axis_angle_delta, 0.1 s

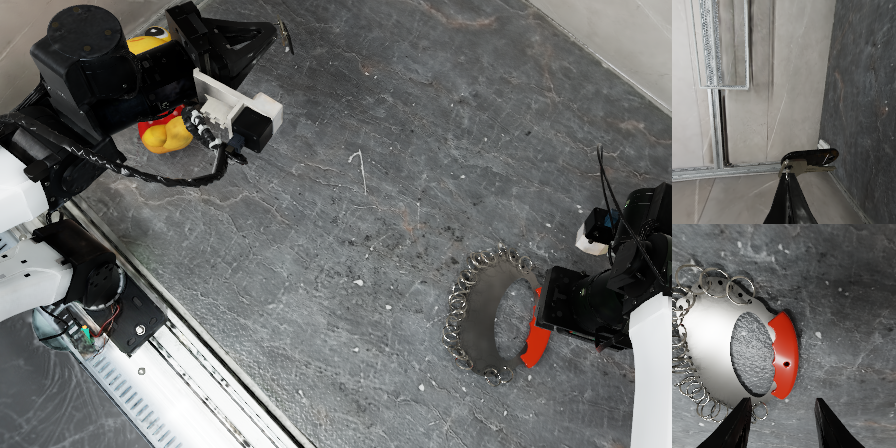R 386 -154 75, -2 -1 -100, 46 -89 0, 46. L 335 296 243, 97 -19 -18, -19 -5 -98, 2. Camera 145 -2 750, 19 18 -97, 70 -71 0

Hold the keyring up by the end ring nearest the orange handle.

right position: 0.0 0.0 0.0; gripper: 4.5
left position: -0.9 0.5 2.4; rotation: 0.27 -0.96 0.05 8.9; gripper: 0.0
